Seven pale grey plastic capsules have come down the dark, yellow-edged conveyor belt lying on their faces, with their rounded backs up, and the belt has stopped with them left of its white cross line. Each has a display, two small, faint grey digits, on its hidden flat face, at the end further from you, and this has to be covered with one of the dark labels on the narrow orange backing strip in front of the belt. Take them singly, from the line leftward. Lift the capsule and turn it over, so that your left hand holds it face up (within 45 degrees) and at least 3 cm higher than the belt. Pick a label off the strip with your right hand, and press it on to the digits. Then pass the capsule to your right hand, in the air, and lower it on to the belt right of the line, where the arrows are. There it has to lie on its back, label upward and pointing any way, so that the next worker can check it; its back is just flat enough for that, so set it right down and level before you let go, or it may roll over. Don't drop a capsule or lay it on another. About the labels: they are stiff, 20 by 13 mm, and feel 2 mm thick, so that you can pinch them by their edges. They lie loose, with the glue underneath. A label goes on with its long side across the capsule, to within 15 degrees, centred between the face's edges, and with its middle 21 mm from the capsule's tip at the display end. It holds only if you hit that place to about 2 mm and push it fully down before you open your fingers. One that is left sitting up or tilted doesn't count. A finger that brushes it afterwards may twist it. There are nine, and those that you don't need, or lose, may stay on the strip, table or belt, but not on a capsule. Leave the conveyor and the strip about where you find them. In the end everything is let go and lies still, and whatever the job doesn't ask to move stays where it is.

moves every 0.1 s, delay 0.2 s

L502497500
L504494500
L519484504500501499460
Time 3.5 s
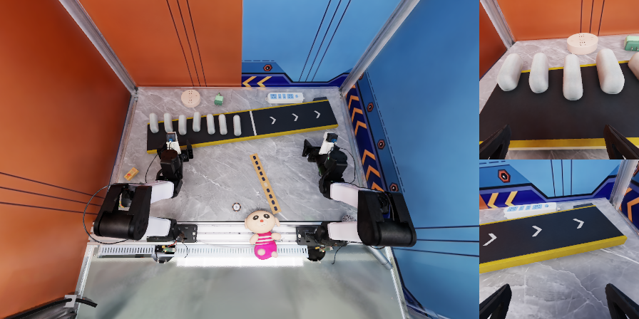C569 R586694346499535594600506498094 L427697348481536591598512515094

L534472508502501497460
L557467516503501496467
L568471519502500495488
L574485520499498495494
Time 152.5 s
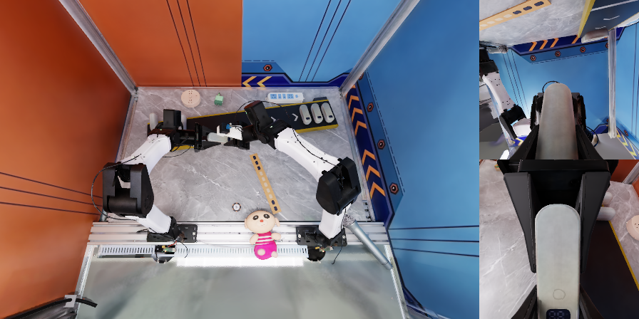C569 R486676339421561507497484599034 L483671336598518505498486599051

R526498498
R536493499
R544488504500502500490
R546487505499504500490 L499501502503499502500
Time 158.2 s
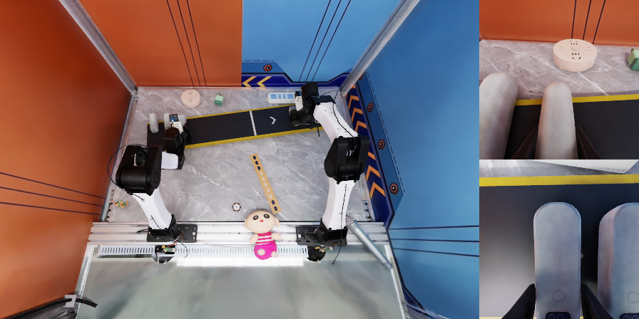C569 R570705379494595531599501516045 L429707377492537593600499509034

hold
R501498498 L500495500
R501494497 L500492500
R501481492 L501478500
R502469488 L501464500
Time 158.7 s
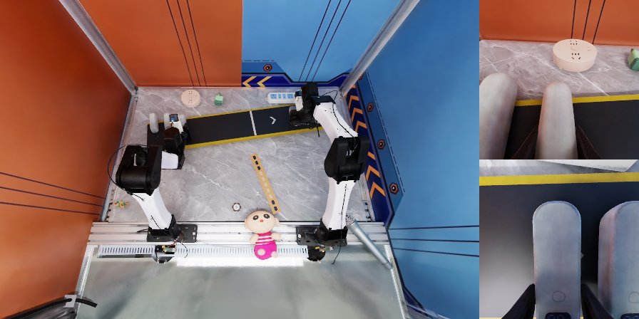C569 R570705379494595531599501516045 L429707377492537593600499509034

R503458486 L506451495500500499490
R502447487 L510440494502501498490
R498437484504500500500 L522442485500503489490
R494433479505500500500 L533451477496505480490
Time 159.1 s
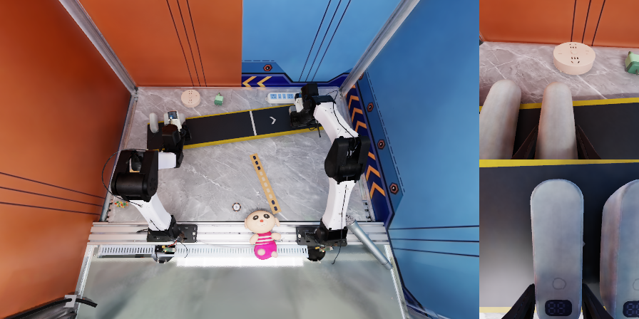C569 R571703376494596526599502515045 L429697376492538592600499509034

R477439461503499500500 L546461467488508465490
R461447445501498500500 L552468461482511453490
R446468430495496499500 L556474457474510443490
R440483427491495498500 L560478453468510438490
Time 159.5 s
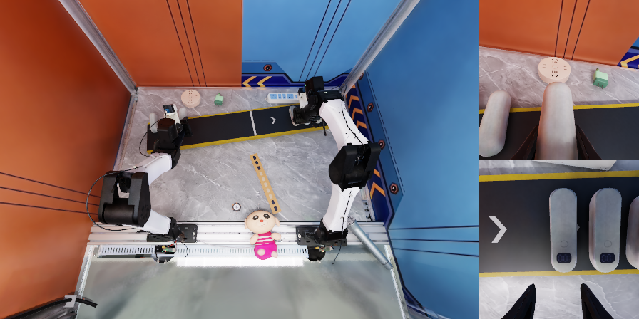C569 R566688367495595530599501516045 L440683369509543590597474503034

R441501429487494497500 L564483450460508437490
R445512430485494496500 L566486446455508437490
R449523432484495495479 L567487444450506439490
R451527434484495495479 L567486442446505440490
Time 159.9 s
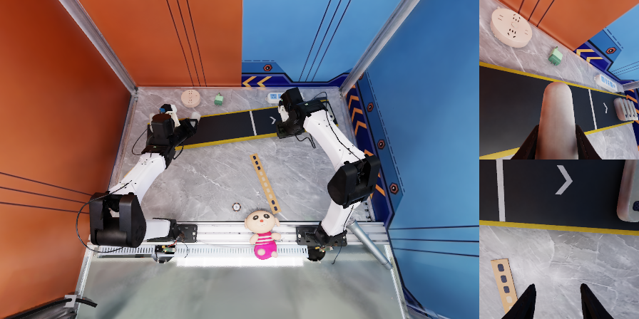C569 R544688346494598518596501527045 L457678358543552573567427512034

R457535443486496496488 L560485446442504443490
R463545450487497496500 L554483452439505445490
R477547465489499497500 L539484464435505449490
R485542477493501499500 L528488473431507452490
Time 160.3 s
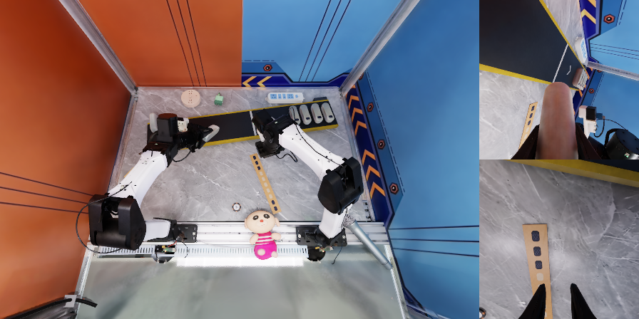C569 R528698327499600504594499535025 L475676344575549546522418552034

R492522490497502501500 L517489478434508459490
R495508497 L509486481440509464490
R497500500 L505484482455508473490
R499500498 L505483482467507480490
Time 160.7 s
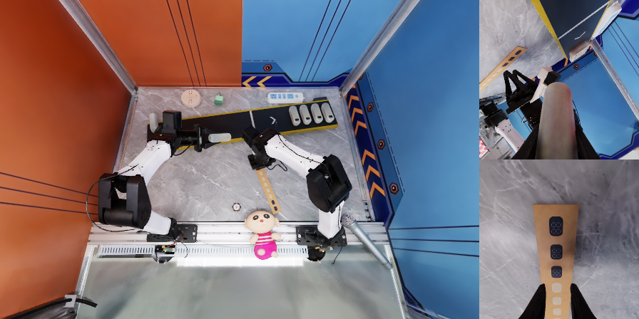C569 R524708322501600499594499535025 L482676340593533518498458591034

R501500496 L504485483478506486490
R501500496 L503487486485504490490
R502500496 L502490489489503493490
R502500496 L501492491491503495490
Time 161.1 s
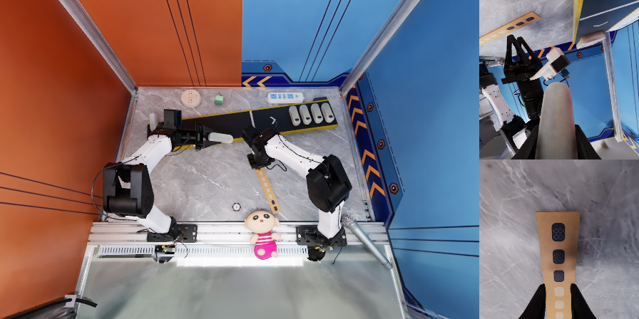C569 R523708322500600500594500534025 L483673338597523509497478597034

R502500497 L501493491493503495490
R502500497 L501494491494503495490
R502500498 L501495492495502496490
R502500498 L500497494496501498490
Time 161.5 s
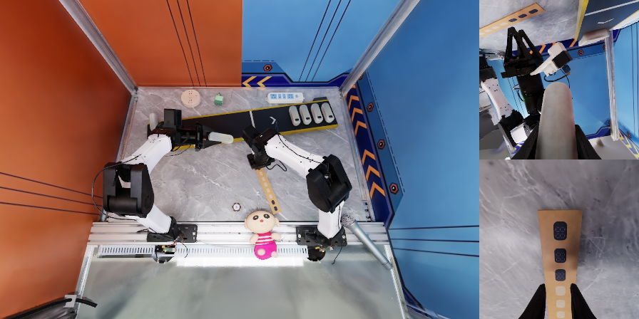C569 R523708322499600499594501534025 L483672338598520507497481598034

L500499496497500499490
L500500497
L500500498
hold
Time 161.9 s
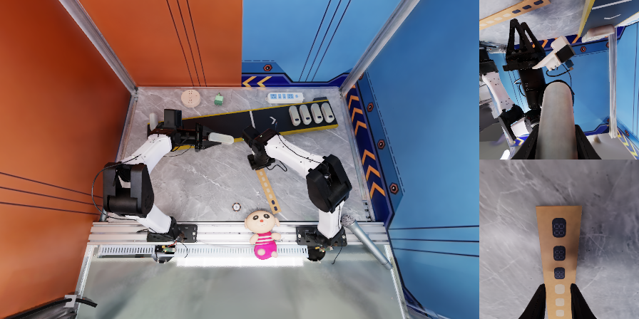C569 R524709321500600498594501534025 L483671337598518505498485599034

hold
hold
L500498500
L500498500
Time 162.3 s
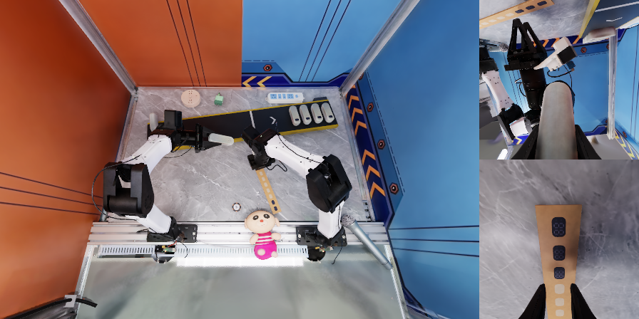C569 R524709321500600498594501534025 L483672336598518505498487599034

L500498500
hold
hold
hold
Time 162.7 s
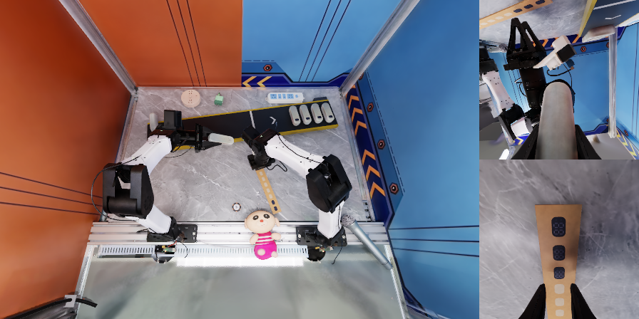C569 R524709321500600498594501534025 L483671336598518505498485599034

hold
R500501501
R500503501
R500509501
R499513502
R499514503
R498513504
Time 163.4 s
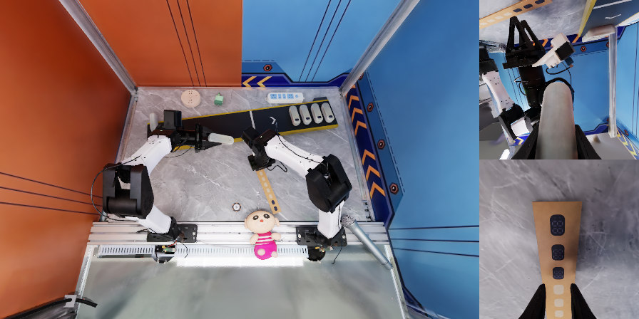C569 R524710320501600497594500534025 L483671336598518505498485599034

R497511504
R497511504
R498511503
R499511502
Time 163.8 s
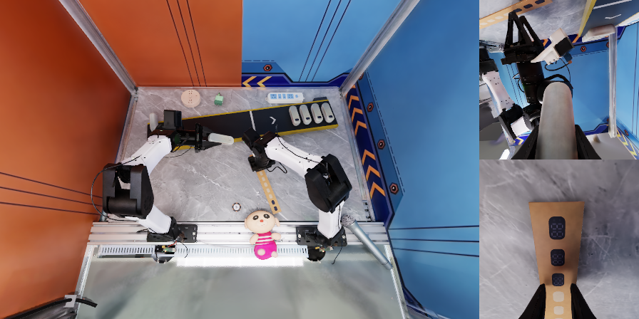C569 R524712321500600498594501534025 L483671336598518505498485599034

R499510501
R499508502
R499508502
R499507502
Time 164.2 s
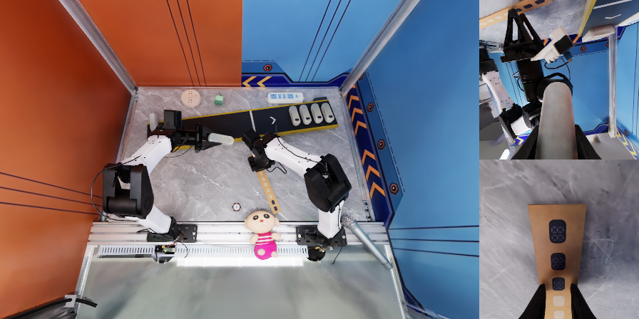C569 R524713321500600498594501534025 L483671336598518505498485599034

R499506501
R499504501
R500504500500500500493
R500504500500500499493
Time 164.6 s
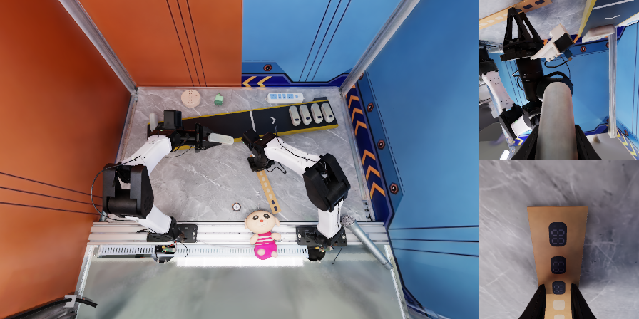C569 R524714321500600498594501534025 L483671336598518505498485599034

R500504500499500499492
R501504500499500499495
R501504500499500499494
R501504499
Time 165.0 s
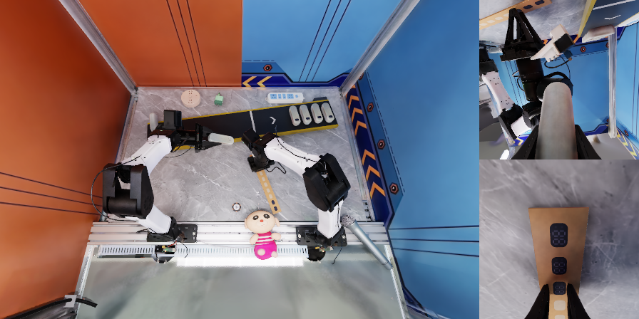C569 R524714321499600498594501534016 L483671336598518505498485599034

R500505499499500499495
R501505499
R501505499499500499495
R501505499499500499495
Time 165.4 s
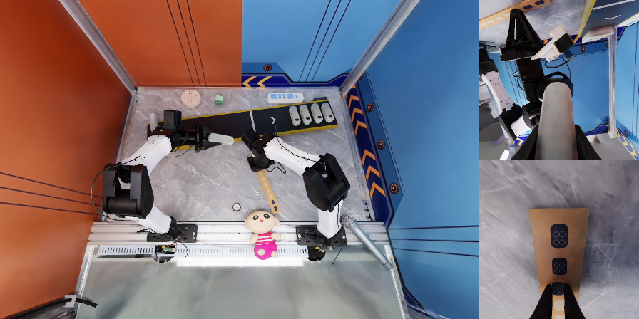C569 R524714321499600498594501534011 L483671336598518505498485599034

R501505499
R501505499
R501505499
R501500498
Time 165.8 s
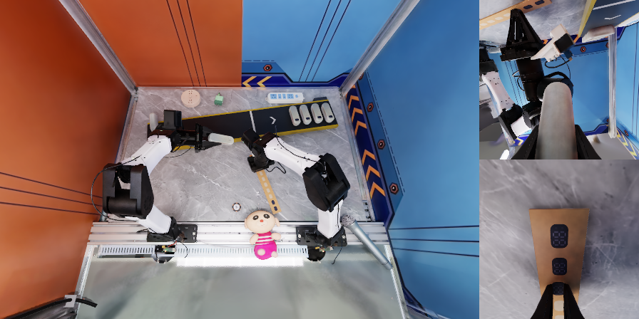C569 R524714321499600498594501534011 L483671336598518505498485599034

R501495498
R502486498
R501476499
R499464500500501503490
R496453502502503506490
R491440506503505512504
R488426510505508518500
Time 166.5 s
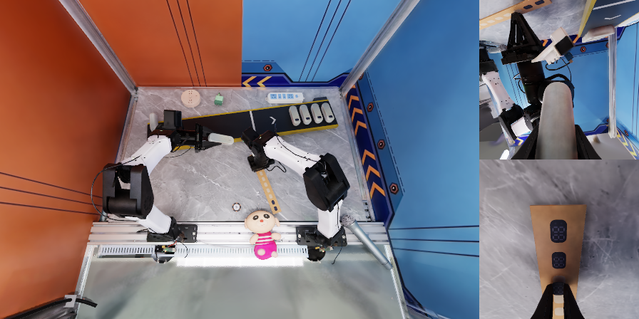C569 R523710321500600496594502534011 L483671336598518505498485599034

R481415515507510524490
R478413516507511527490
R473417515506511528504
R470421514505511528500
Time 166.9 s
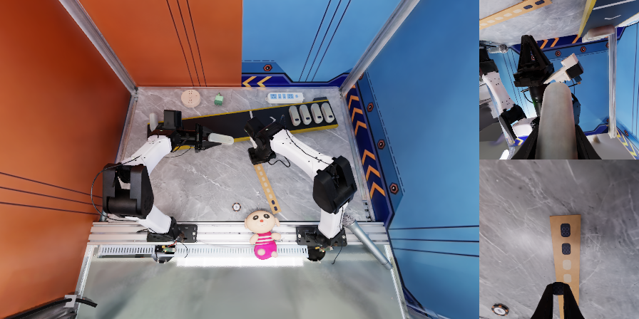C569 R520695326483599501595516526011 L483671336598518505498485599034

R466424514504511528490
R463424514505511528490
R457433515505509524504
R453445515504507520500
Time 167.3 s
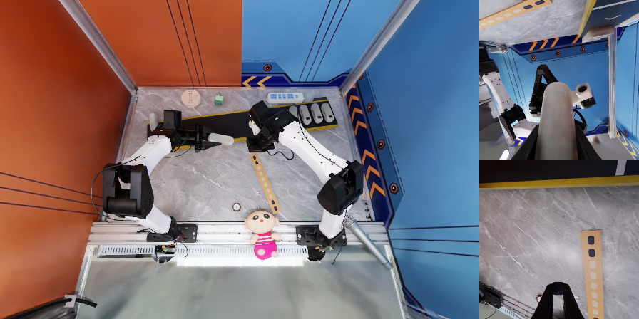C569 R510679332462592506591537517011 L483671336598518505498485599034

R458467513503505515490
R465488506501502509490
R479496499500501506504
R486489501502501505500
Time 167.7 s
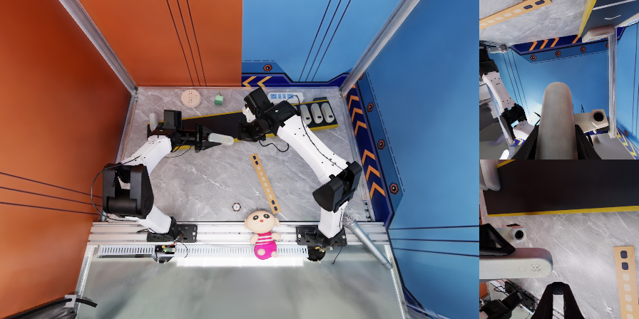C569 R499671336450586511587549511011 L483671336598518505498485599034

R491480502504501506490
R493479501504500506490
R493479501504500505504
R493480500504499505500
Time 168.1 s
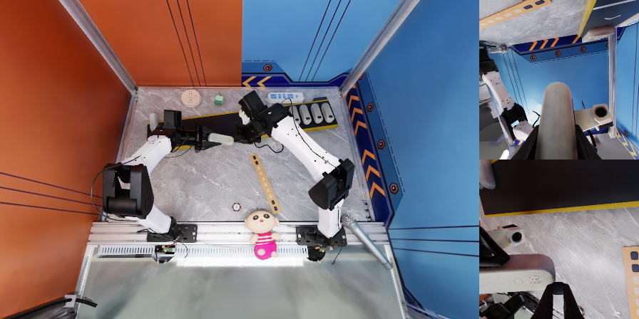C569 R498674336451586510587549509011 L483671336598518505498485599034

R494480500504499505490
R495482500504499504490
R497484499504499503504
R499486499503500502500
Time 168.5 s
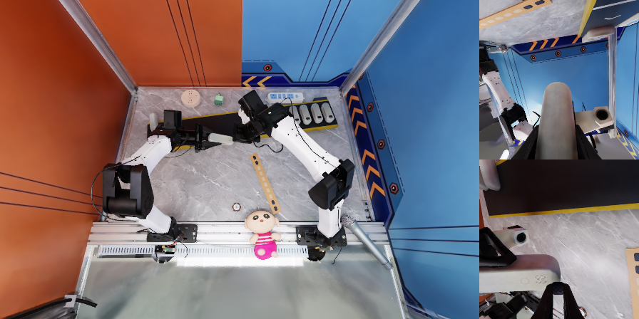C569 R496672337448585510586551510011 L483671336598518505498485599034

R500488499503500502490
R501492500
R501496500501500501504
R501502500
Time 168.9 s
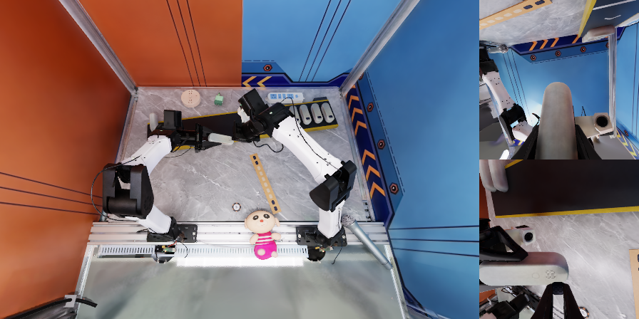C569 R496668337446583513584553512011 L483671336598518505498485599034

R501505500499500499490
R501506500
R501505500499500499504
R501505500
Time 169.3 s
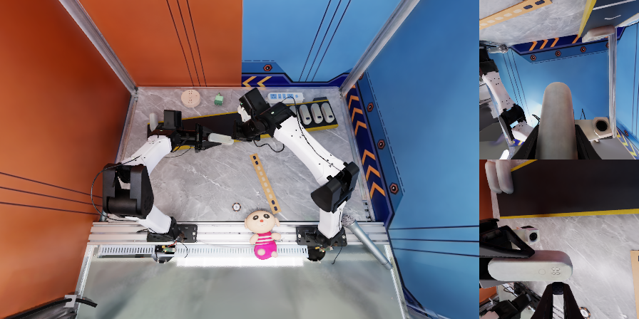C569 R496667337446583513584553512011 L483671336598518505498485599034

R501505500499500499490
R501505500
R501505500499500499504
R501505500
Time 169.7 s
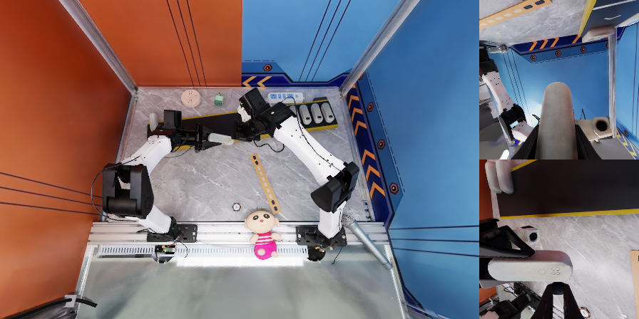C569 R496667337446583513584553512011 L483671336598518505498485599034

R500506500499500499490
R499506499
R496508499499500499504
R493509499
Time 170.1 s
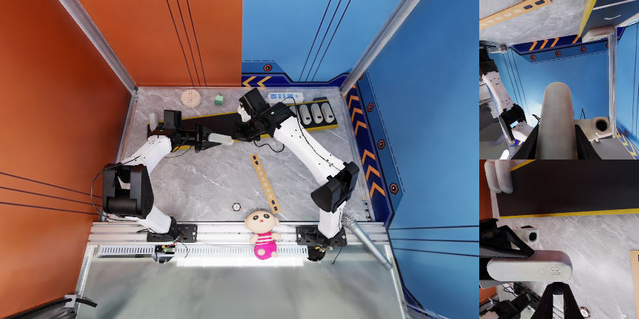C569 R496668336446583513584553512011 L483671336598518505498485599034

R492508499499500499490
R492509499
R494509500499501499504
R496508502
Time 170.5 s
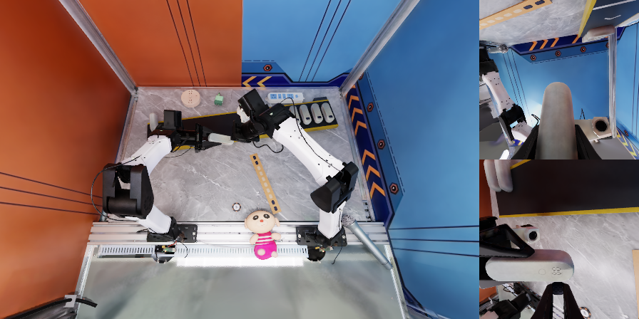C569 R494668335446583512584553512011 L483671336598518505498485599034

R497508502500501499490
R497509502
R498509502499501499504
R498507502
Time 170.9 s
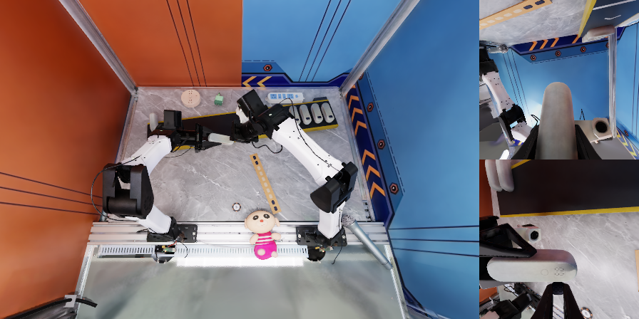C569 R494669335445583513584553512011 L483671336598518505498485599034

R499505501500501499490
R500503501
R500501500500500499504
hold
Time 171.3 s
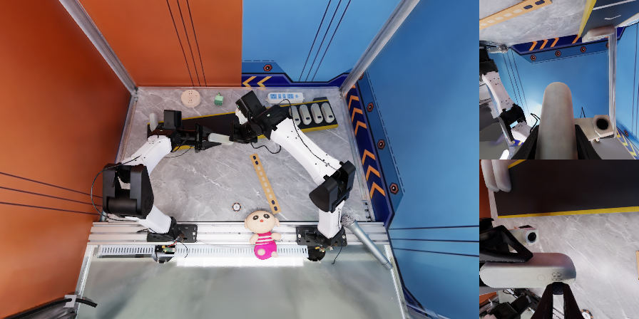C569 R493671336446583513584553511011 L483671336598518505498485599034

hold
R500498500500500500490
R500497500
R500497500500500500504
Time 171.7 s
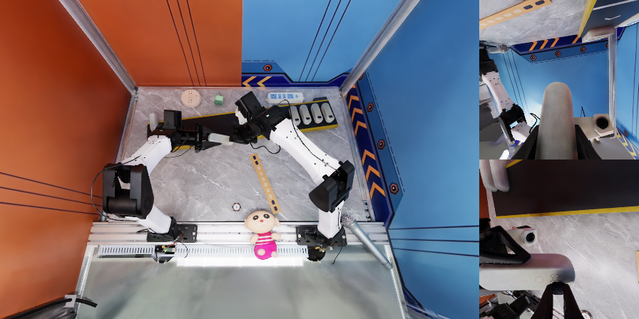C569 R493671336447584513585552511011 L483671336598519505497485599034

R500498501
R499499501500500500490
R498503501
R497505501500500500504
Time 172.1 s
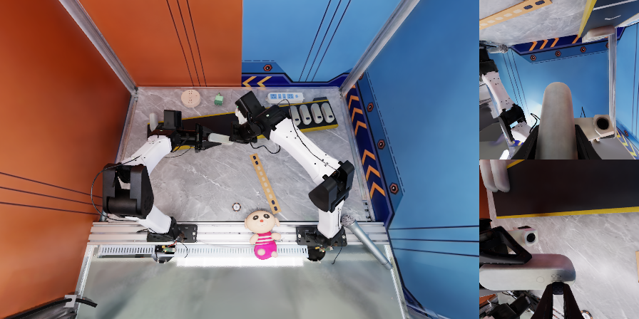C569 R493671336447584513584552511011 L483671336598519505497485599034

R495508502
R493510503500500500490
R492512503
R493511503500500501504 L500498500
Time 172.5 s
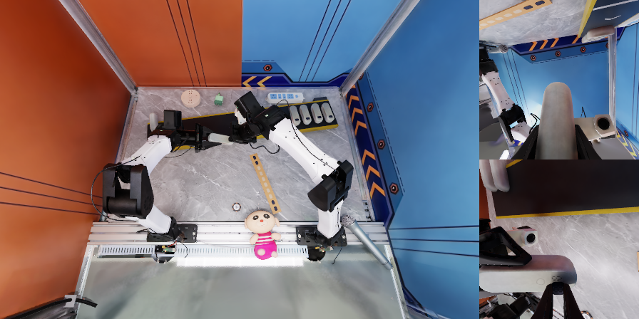C569 R492672336447584512585552511011 L483671336598519505497485599034

R495508503 L502496500
R495507502501500501490 L504493499
R495507502 L503493499
R495507502501500501504 L502492500
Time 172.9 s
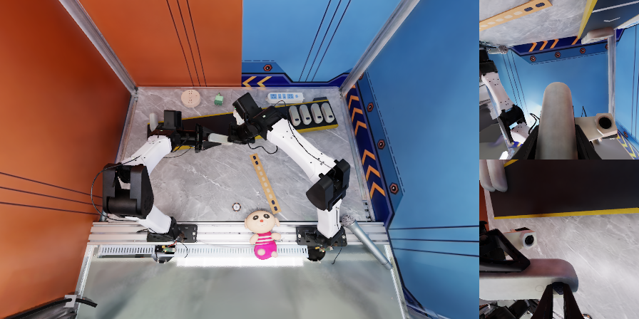C569 R491673337447584512585552511011 L483672336598519506497486599034

R497505500 L501494500
R498503500500499501490 L500495499
R500500498 L499495499502502498490
R501497497500499500504 L499496499502502498490
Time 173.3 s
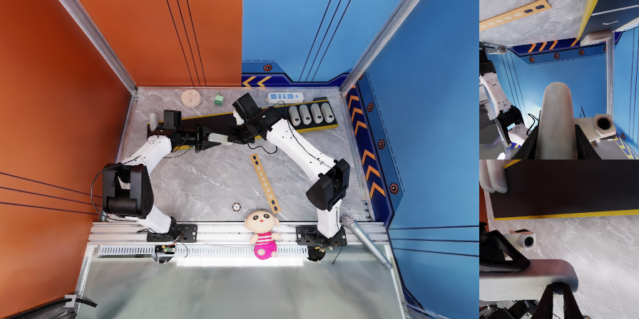C569 R491674337447584513585552511011 L483672337598521507496487599034

R501497497 L499495499501502498490
R501497498500499501490 L500495499501502497490
R501497499 L501494500501502497490
R501497500501500501504 L501494500501502497490
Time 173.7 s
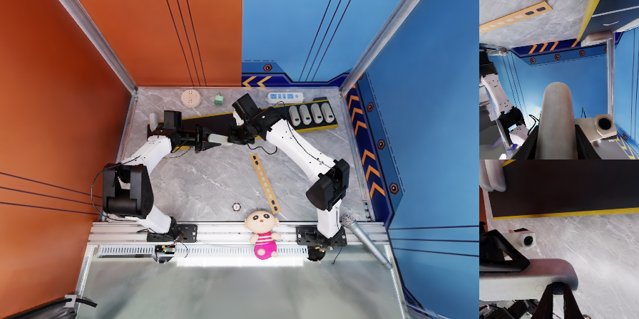C569 R491674336447584512585552511011 L483673336598521506497486599034

R501496500 L501494500501502497490
R501497500501500501490 L501494500501502497490
R501497500 L501494500501502498490
R502497500501500501504 L501495501
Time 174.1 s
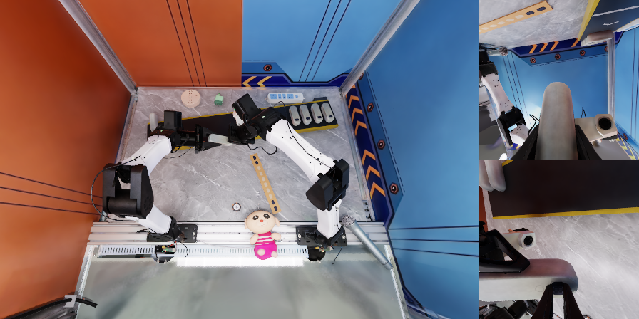C569 R491674336447584512585552511011 L483673336598521506497486599034

R502496500 L501494501
R503497499500500500490 L501495501
R503497499 L501495500
R503499499499500499504 L501497500
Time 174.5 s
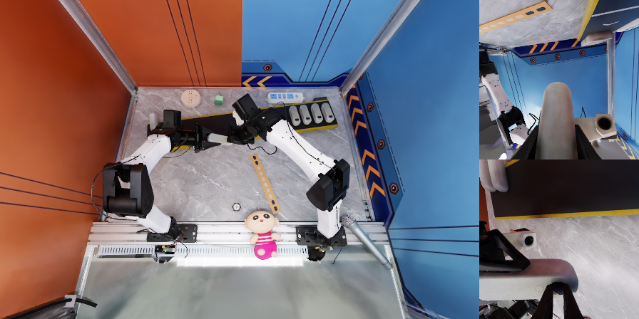C569 R491674337446583513584553511011 L482672336598521506497486599034

R502500498 L501498500
R502500498499499499490 L501498500
R501500498 L500498500
R501500498500500499504 L500498500
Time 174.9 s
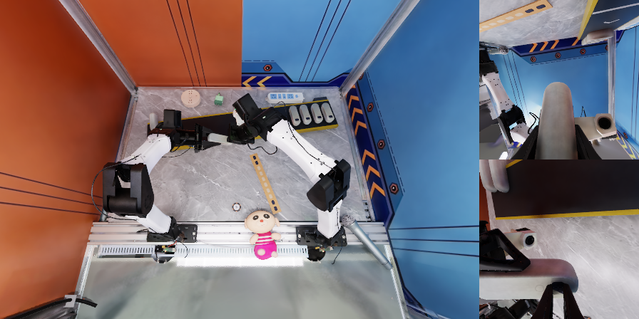C569 R491674337446583513584553511011 L483672336598520505497486599034

R501500498 L500498501
R501500499499500500490
hold
R501501499499500499504
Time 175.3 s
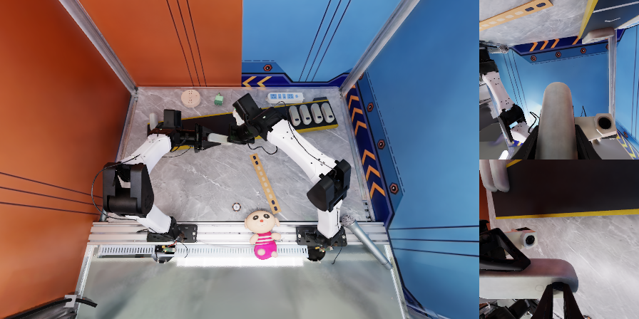C569 R491673336446583513584553512011 L483672336598519505498486599034

hold
R500502499499500500490
R501503500
R501503500500500500504
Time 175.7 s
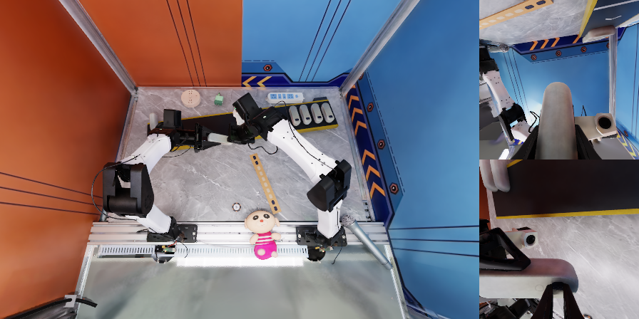C569 R491673336446583513584553512011 L483671336598518505498486599034

R500503499500500500528
R500503499500500500527
R500502500500500500518
R497500500 L501502499
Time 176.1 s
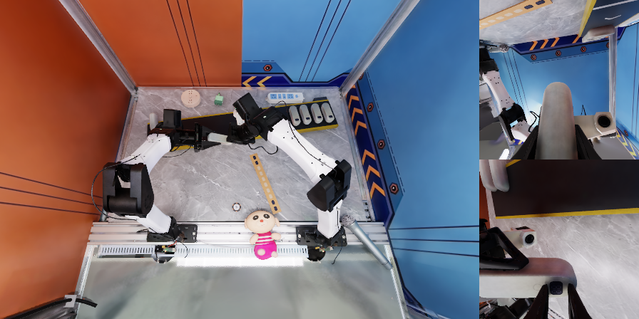C569 R492673336447584512585552510036 L482671337598518505498485599034

R497499500 L501502499
R497499500 L501502499
R498497500 L501502499
R500495500
R505487498
R509480497
R510478497502498501500 L500502499
R510475498504496502500 L499502499
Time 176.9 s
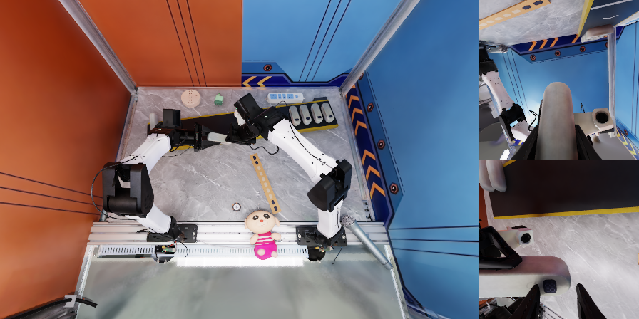C569 R493673336448584512585551511037 L483671337598518505498484599034

R505475500514486503500 L498502500
R504475502522478505500 L498502500
R502478504533466506515 L498502500
R499480508541457507515 L498502500
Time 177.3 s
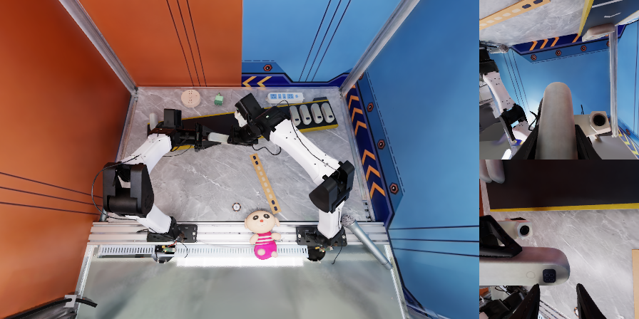C569 R495672333447584511583549527040 L483671337598518505498484599034

R493480511548450508508 L499502499
R489478513551446509500 L499502499
R486476513553445510500 L499502499
R485474512554444511500
